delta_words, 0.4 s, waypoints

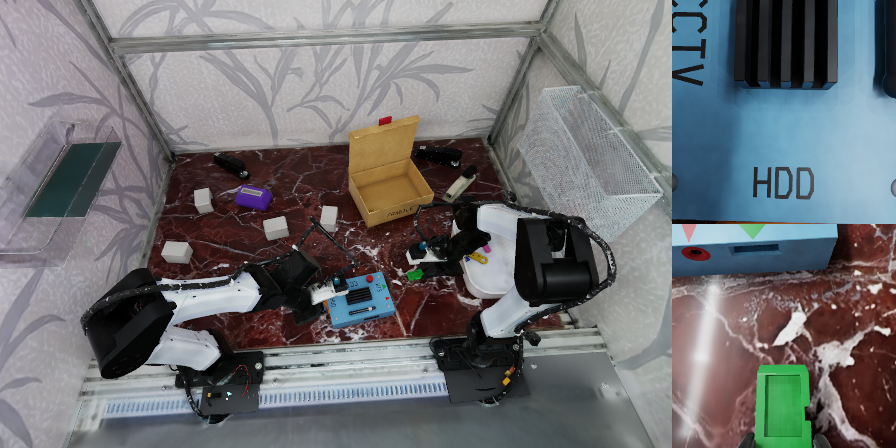R 218 828 416, -56 82 -13, -19 3 98, 24. L -50 843 328, 47 87 13, 25 1 -97, 22. Camera 872, -1 82 57, 100 2 0

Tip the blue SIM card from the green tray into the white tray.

R left 51 down 14 near 21 tipnear 2 ccw 2 tipleft 15 close 4 L close 22
